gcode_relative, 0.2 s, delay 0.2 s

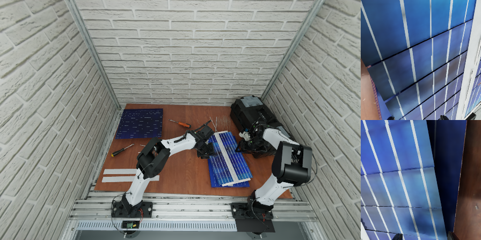R 310 -309 62, 8 36 -93, 3 -93 -36, 40. L 270 -125 70, -7 -56 -82, 5 -83 56, 40. Camera -122 63 878, 64 0 -77, 1 -100 0

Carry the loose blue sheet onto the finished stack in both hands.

T1 G91 G1 X-1.1 Y0.1 Z-1.6 A-0.1 B0.1 C0.1 S40.4
T2 G91 G1 X-0.1 Y-0.1 Z-2.2 A0.2 B0.0 C0.1 S40.0
